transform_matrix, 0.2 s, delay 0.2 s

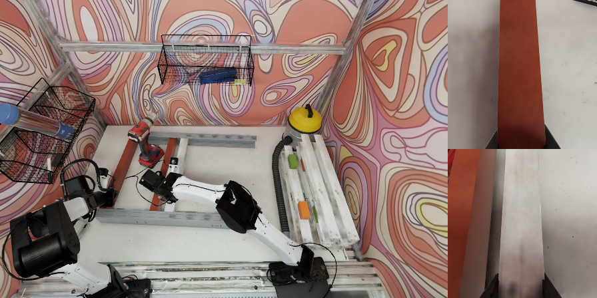R 386 126 49, 67 -3 -74, -16 -98 -10, 35. L 372 393 35, 64 -10 -76, -16 -99 0, 30. Camera -118 -16 872, 63 -8 -77, -12 -99 1
right matrix: 0.729 -0.155 0.667 0.386 -0.180 -0.983 -0.032 0.126 0.660 -0.097 -0.745 0.049; gripper: 0.035
left matrix: 0.749 -0.158 0.644 0.372 -0.120 -0.987 -0.102 0.393 0.652 -0.001 -0.759 0.035; gripper: 0.030

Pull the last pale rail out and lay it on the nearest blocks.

right matrix: 0.731 -0.155 0.664 0.388 -0.026 -0.979 -0.200 0.098 0.681 0.129 -0.720 0.037; gripper: 0.000
left matrix: 0.794 -0.098 0.599 0.355 -0.100 -0.995 -0.031 0.414 0.599 -0.036 -0.800 0.021; gripper: 0.000
